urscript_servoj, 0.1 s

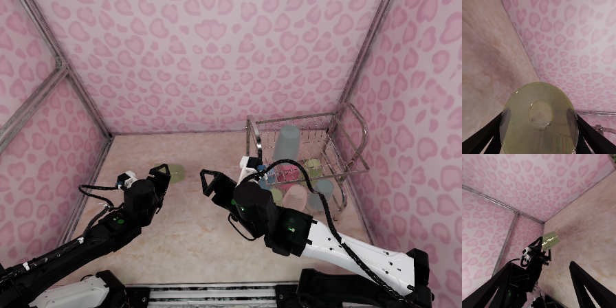R joints 65 59 58 -13 27 66, 224 -25 347, 79 58 -22, 14 -51 -85, 84. L joints -37 61 35 7 -31 -79, 331 166 217, 95 -6 -31, 26 -38 89, 83. Camera -132 -77 875, 64 1 -76, -1 -100 -2
servoj([1.1258, 1.0271, 1.0155, -0.2246, 0.4730, 1.1600]) # right
rq_move(26) # right
servoj([-0.6384, 1.0718, 0.6153, 0.1155, -0.5457, -1.3742]) # left
rq_move(30) # left

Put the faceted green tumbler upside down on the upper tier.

servoj([1.1626, 1.0815, 0.8920, 0.0504, 0.5213, 1.3080]) # right
rq_move(24) # right
servoj([-0.7585, 1.0014, 0.5561, 0.2570, -0.6075, -1.4435]) # left
rq_move(141) # left
